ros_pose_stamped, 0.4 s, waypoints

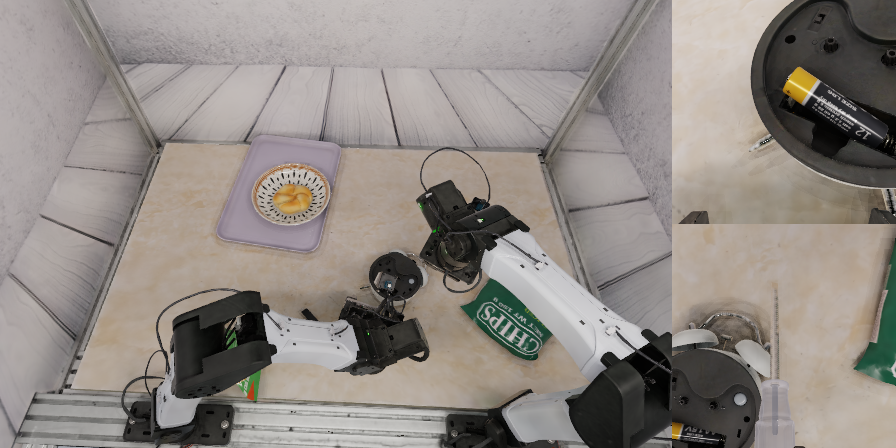R 286 -198 173, 35 -9 -93, -48 -87 -9, 17. L 239 -59 49, 78 -4 -63, -21 -96 -19, 71. Camera -96 -1 867, 55 3 -83, 4 -100 0
right_pose: {position: {x: 0.2859, y: -0.1979, z: 0.1735}, orientation: {x: 0.950, y: -0.251, z: 0.184, w: 0.001}}
right_gripper: {position: 0.0173}
left_pose: {position: {x: 0.2394, y: -0.0586, z: 0.0491}, orientation: {x: -0.892, y: 0.138, z: -0.429, w: 0.042}}
left_gripper: {position: 0.0707}

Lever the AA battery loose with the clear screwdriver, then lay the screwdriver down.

right_pose: {position: {x: 0.2931, y: -0.2526, z: 0.1685}, orientation: {x: 0.946, y: -0.203, z: 0.251, w: 0.040}}
right_gripper: {position: 0.0000}
left_pose: {position: {x: 0.2434, y: -0.0334, z: 0.0491}, orientation: {x: -0.913, y: 0.205, z: -0.349, w: 0.055}}
left_gripper: {position: 0.0718}
